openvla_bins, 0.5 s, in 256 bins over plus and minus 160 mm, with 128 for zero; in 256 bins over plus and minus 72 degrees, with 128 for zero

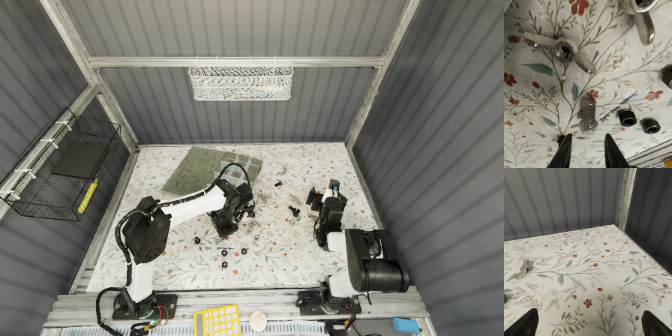R 297 96 907, 22 -56 80, 97 20 -12, 94. L -111 246 854, -15 70 70, 51 66 -55, 31. Camera 874, -1 -63 -77

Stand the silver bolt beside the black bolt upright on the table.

128 128 128 128 128 128 255 131 140 148 129 129 127 84
